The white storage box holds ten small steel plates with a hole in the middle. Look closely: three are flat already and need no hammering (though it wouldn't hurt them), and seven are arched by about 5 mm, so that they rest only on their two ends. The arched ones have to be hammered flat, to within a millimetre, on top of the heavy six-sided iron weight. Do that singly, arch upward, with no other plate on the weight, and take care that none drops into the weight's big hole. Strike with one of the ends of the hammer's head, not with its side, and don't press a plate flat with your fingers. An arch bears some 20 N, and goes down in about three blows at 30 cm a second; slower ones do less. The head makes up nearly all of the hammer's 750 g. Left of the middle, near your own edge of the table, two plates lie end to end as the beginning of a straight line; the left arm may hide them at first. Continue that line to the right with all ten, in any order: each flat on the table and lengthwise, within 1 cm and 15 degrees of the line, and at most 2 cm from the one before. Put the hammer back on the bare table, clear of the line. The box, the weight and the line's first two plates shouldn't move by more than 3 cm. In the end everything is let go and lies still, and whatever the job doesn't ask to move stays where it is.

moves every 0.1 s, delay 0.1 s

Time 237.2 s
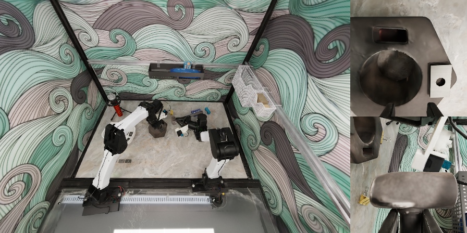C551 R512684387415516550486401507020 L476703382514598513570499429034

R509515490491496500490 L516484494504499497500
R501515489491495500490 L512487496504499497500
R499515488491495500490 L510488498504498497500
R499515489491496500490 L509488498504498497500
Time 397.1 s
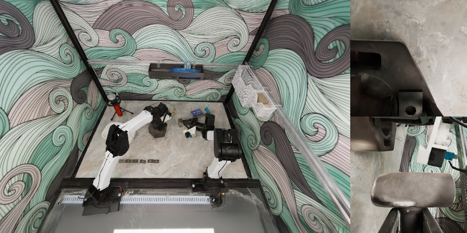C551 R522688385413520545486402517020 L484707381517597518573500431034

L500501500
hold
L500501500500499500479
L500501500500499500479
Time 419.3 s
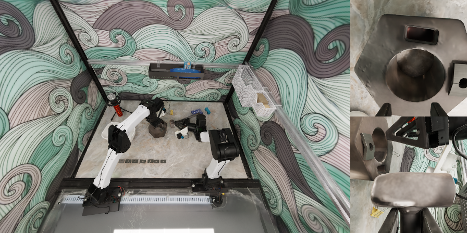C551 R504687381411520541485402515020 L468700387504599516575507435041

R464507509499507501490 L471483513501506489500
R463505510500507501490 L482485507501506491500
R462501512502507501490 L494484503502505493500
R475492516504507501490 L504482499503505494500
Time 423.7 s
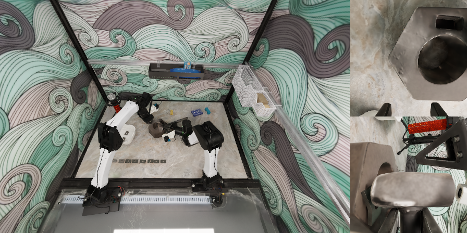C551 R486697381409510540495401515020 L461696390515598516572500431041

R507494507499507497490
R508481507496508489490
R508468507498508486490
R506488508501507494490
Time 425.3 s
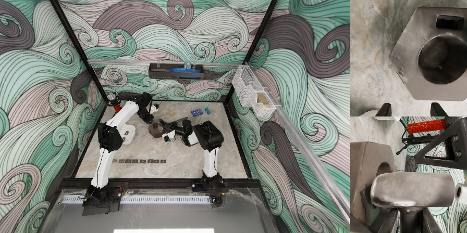C551 R486697381409510540496401515020 L461696391515598516572500431041

R506502506499506499490
R507496506495507493490
R507496507496508493490
R507491507499508494490
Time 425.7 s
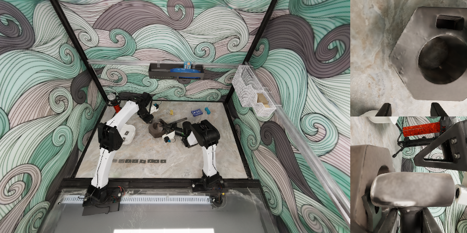C551 R486696381409512540495402517020 L461696391515598516572500431041

R506489507501507494490
R506488507502506495490
R505485508504506496490
R504484509505505496490
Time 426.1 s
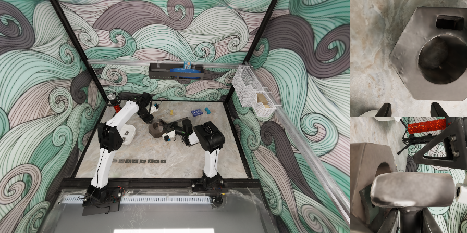C551 R487695381410518541490403520020 L461696391515598516572500431041

R503483509505505497490
R503481510506505497490
R502477511507505498490
R501478512507505499490
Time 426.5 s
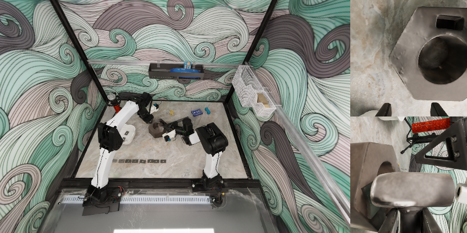C551 R488694380412522541486404522020 L461696391515598516572500431041

R501479513508504500490
R500481514508504501490
R500481513508504501490
R499480513508504501490
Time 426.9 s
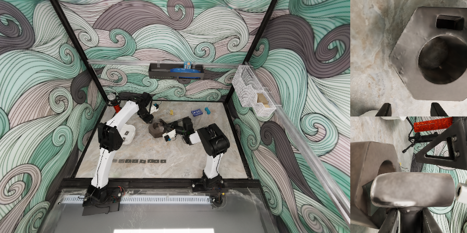C551 R488694380412524541485404523020 L461696391515598516572500431041

R500479514509504502490
R500479512509504502490
R500483508507502502490
R500488504505501502490
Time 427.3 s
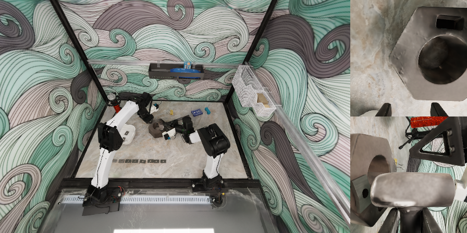C551 R489691382413522545485403520020 L461696391515598516572500431041

R500493503503501501490
R499496501
R499498501
R500498501
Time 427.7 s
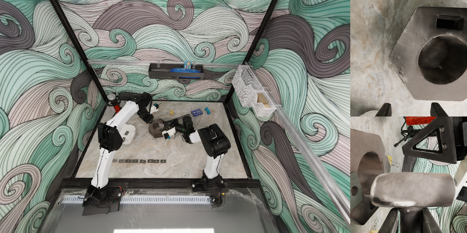C551 R489690383414521546486403517020 L461696391515598516572500431041

hold
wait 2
R500514500500499504490
R500528500500499508490
R499544499499499512490
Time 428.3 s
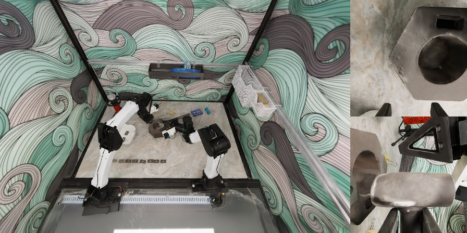C551 R488688384413515547490401512020 L461696391515598516572500431041

R500562494494499512490
R503535490493499505490
R504498488496499498490
R504483488493500490490
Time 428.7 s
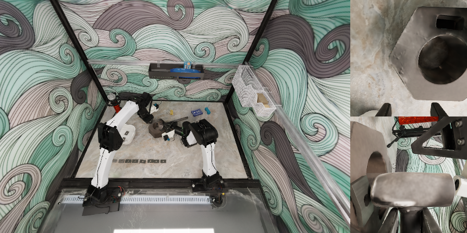C551 R487697385412507546498401511020 L461696391515598516572500431041

R504472490494500487490
R504502492493500493490
R504543496489501498490
R503579498485501502490
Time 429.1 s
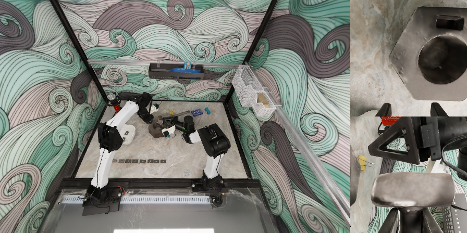C551 R487680384412504546496400502020 L461696391515598516572500431041

R504577496483501500490
R505565492487500504490
R504518492494500501490
R503497492495500496490
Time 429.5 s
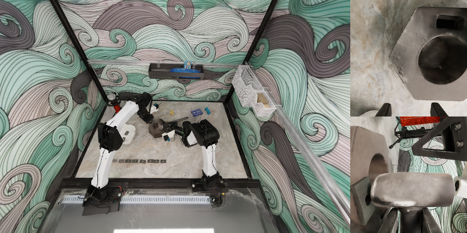C551 R487697385411506546498401511020 L461696391515598516572500431041

R504483492494500490490
R504472493495501487490
R504501494494501493490
R503541497490501498490
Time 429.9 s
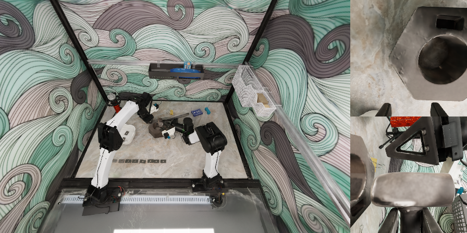C551 R488680384411506546495400504020 L461696391515598516572500431041

R503578499485501502490
R504576497484501500490
R505565493487501504490
R505518492494501501490
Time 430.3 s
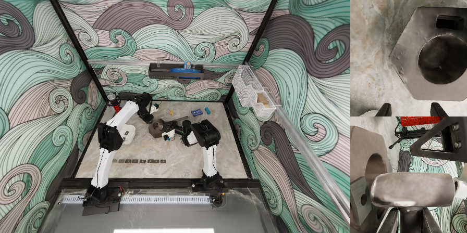C551 R487697385411509546497401512020 L461696391515598516572500431041

R504497492495501496490
R504483492494501490490
R505472492495501487490
R505502494494501492490
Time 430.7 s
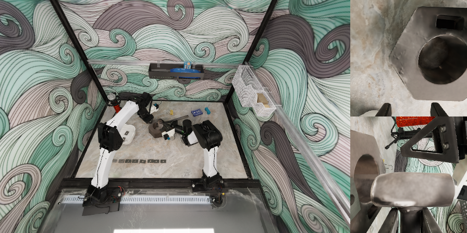C551 R487686384412508546495400508020 L461696391515598516572500431041

R504543497490501498490
R503579499485501502490
R504577497483501500490
R505565493487501504490
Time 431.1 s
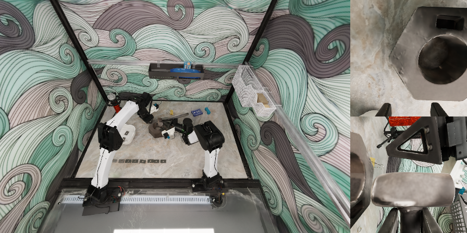C551 R487696385411510545495401513020 L461696391515598516572500431041

R504516492495501501490
R504497492495501496490
R504482492494501490490
R505472493495501487490
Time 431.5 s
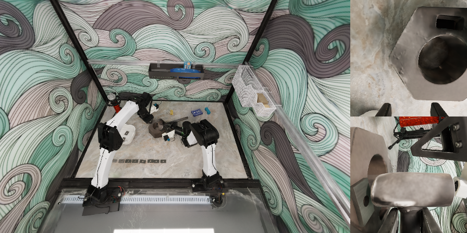C551 R487692385411508546496401511020 L461696391515598516572500431041

R505503494493501492490
R504543497489501498490
R503579499485501502490
R504577497484501500490
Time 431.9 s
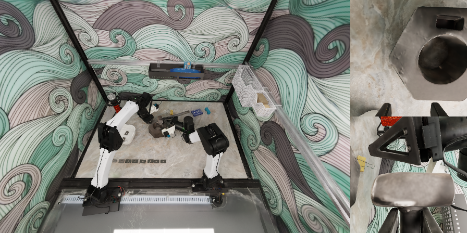C551 R487687385411506546497400506020 L461696391515598516572500431041

R505565492487501504490
R505518492494501501490
R504496492495501496490
R504482492494501490490
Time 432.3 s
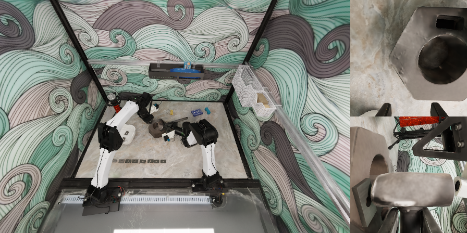C551 R487697385411508545498401512020 L461696391515598516572500431041

R505471492495501487490
R505502494494501492490
R504543497490501498490
R503579499485501502490
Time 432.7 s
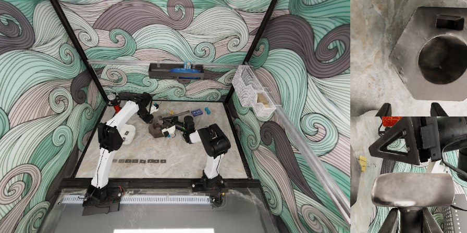C551 R487680384411504546496400502020 L461696391515598516572500431041

R504577497484501501490
R505565492487501504490
R504517492495501501490
R504496492495501496490
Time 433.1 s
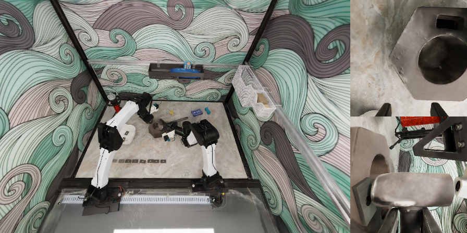C551 R487697385411507546498401511020 L461696391515598516572500431041

R504482493494501490490
R505471493495501487490
R505502494494501492490
R504543497490501498490
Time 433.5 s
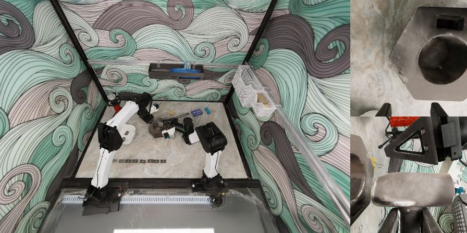C551 R488680384411506546495400504020 L461696391515598516572500431041

R503579499485501502490
R504577497483501500490
R505565492487501504490
R504517492495501501490
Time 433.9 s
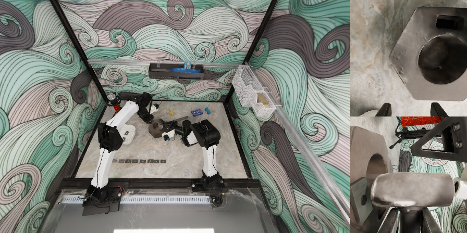C551 R487697385411509545497401513020 L461696391515598516572500431041

R504496492496501496490
R505482492494501490490
R505471493495501487490
R505502494494501492490
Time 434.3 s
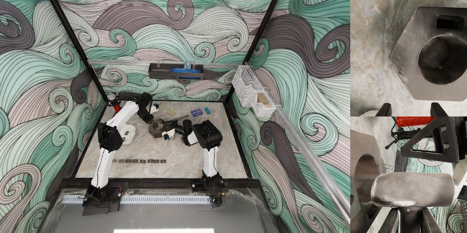C551 R487686384411508546495400508020 L461696391515598516572500431041

R504543497490501498490
R503580499485501502490
R504578497483501500490
R505566492487501504490
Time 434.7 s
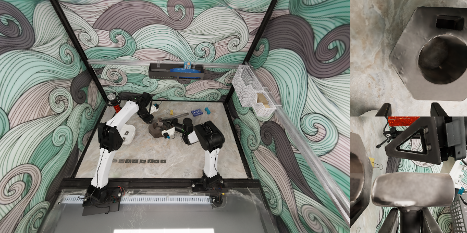C551 R487696385411510545495401512020 L461696391515598516572500431041

R504531492494501505490
R504510492495501500490
R505495492494501493490
R505482493493501488490
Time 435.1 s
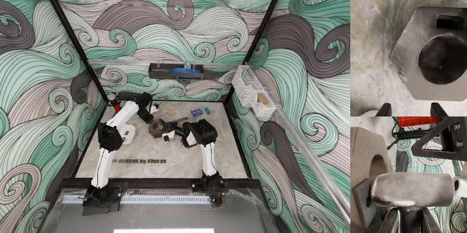C551 R487696385411507545498401512020 L461696391515598516572500431041

R505473493494501486490
R505491494493502488490
R504517498489502489490
R504539500486502490490
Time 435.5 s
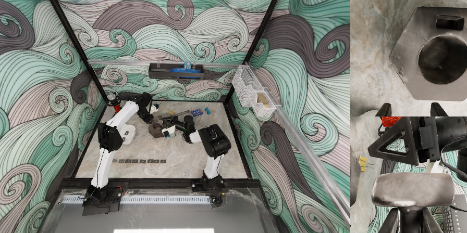C551 R487678384411506546494400503020 L461696391515598516572500431041

R504545499485502491490
R503536499488502493490
R502530499490502495490
R502527499492501496490
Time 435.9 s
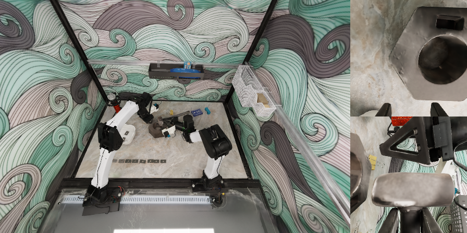C551 R488684384413515546489401511020 L461696391515598516572500431041

R501522498494501497490
R501514497496500498490
R501505496
R500500496
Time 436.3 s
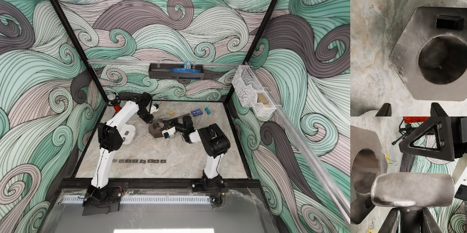C551 R489690384414520547486402517020 L461696391515598516572500431041

R499498497
R499497497
R499496498
R499496498
R499496498
R499496499
R513495499
R526495500
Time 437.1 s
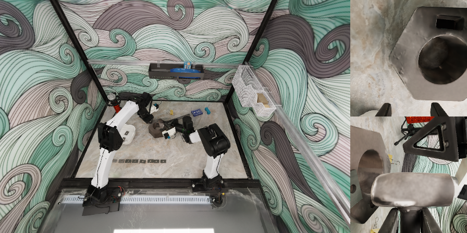C551 R489690383414521546486403518020 L461696391515598516572500431041

R538494500 L513501494500500500491
R546490504 L526502488500500500491
R545488504 L537503483500500500495
R541491499501497500490 L543504480
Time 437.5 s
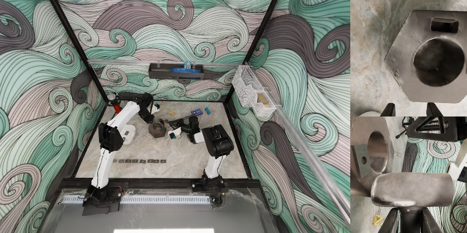C551 R502689385415519549487402516020 L466696388516597516572500430034

R525497494499496499490 L529504485
R522502492497495499490 L523505489500497500500
R521504492496496499490 L519506491500496500500
R523505492496496500490 L519507491500496500500
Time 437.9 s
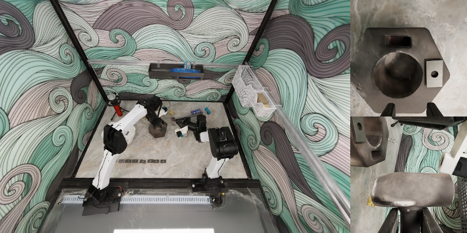C551 R511687386414518548487402513020 L477696384517597517571500430034

R519504494496497500490 L514506493
R516503494496497500490 L513509493
R513504493495497500490 L509512495
R512503492495496500490 L507514496
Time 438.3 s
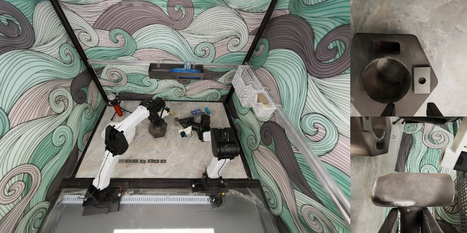C551 R516687386414518548486402512020 L481697382517597517572499431034

R513502494495497500490 L507514495
R511502495495497500490 L508512496
R510502495495497501490 L508511496
R509501495495497501490 L507510496
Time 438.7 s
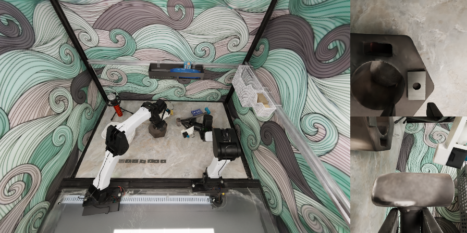C551 R520688385414519548485402513020 L483699381517597517573499431034

R509500496495497501490 L506511496
R506500496495497501490 L504510496
R504499496495497502490 L503507498
R502497497496497502490 L501506498
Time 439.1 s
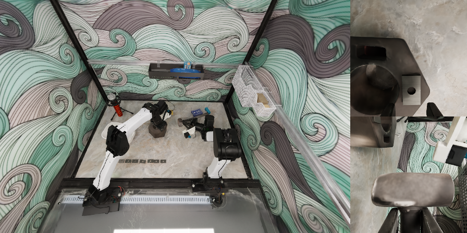C551 R522688385415519548485402513020 L484700380517597517573499431034

R501497497496497502490 L501507498
R501497497496497502490 L500507497
R501497497496497502490 L500507497
R501497498496498501490 L500506497
